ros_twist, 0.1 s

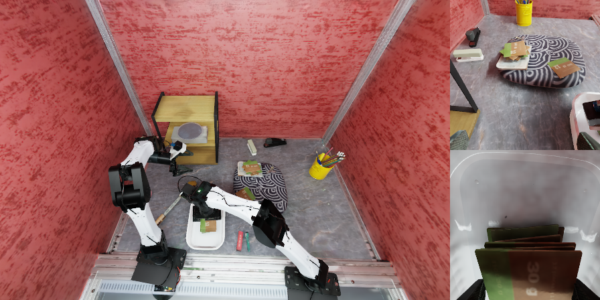R 169 138 51, -2 1 -100, 21 -98 -1, 66. L 362 249 205, 22 -91 -36, -97 -23 -1, 87. Camera -118 13 883, 64 10 -76, 14 -99 -1

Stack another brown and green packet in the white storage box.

right_twist: {linear: {x: -0.009, y: 0.005, z: 0.000}, angular: {x: 0.00, y: 0.00, z: 0.00}}
right_gripper: {position: 0.056}
left_twist: {linear: {x: 0.000, y: 0.000, z: 0.000}, angular: {x: 0.00, y: 0.00, z: 0.00}}
left_gripper: {position: 0.087}
